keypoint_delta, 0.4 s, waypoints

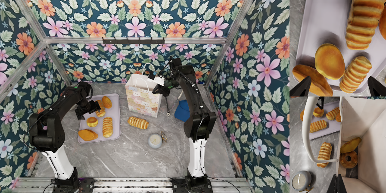R 55 626 539, -68 72 12, 20 2 98, 2. L -340 784 486, 3 100 9, 86 -7 50, 93. Camera 893, 0 78 63, 100 0 0

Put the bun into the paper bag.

R500500500501500505499500496 L499508491492508492489493478
